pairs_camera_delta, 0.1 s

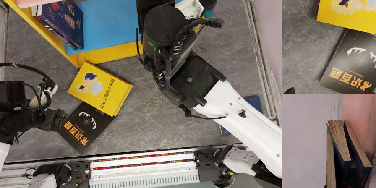R 22 -238 363, -6 -98 18, 2 18 98, 7. L -302 64 616, 6 -3 100, 96 29 -5, 80. Camera 756, 0 -18 -98

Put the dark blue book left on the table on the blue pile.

R: position x=+0 y=+1 z=+8 rotation rx=-3.1 ry=-0.1 rz=+0.0 grip=+12 | L: position x=+0 y=+0 z=+0 grip=-1
